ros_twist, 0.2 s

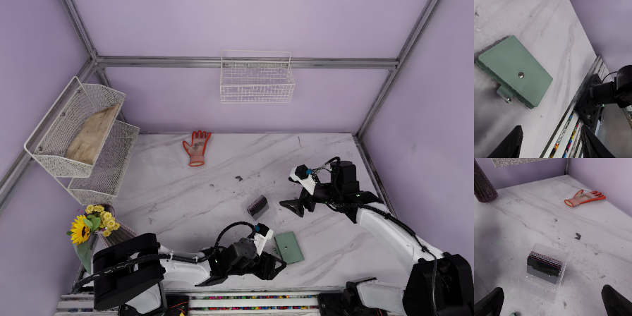R 306 -117 189, 37 80 -47, 90 -43 -1, 95. L 115 -70 77, 18 -84 -51, -52 -52 68, 57. Camera -114 67 889, 63 -2 -78, -1 -100 1

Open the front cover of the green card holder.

right_twist: {linear: {x: 0.000, y: 0.000, z: 0.000}, angular: {x: 0.00, y: 0.00, z: 0.00}}
right_gripper: {position: 0.096}
left_twist: {linear: {x: 0.033, y: -0.030, z: -0.025}, angular: {x: -0.07, y: 1.16, z: 0.76}}
left_gripper: {position: 0.056}
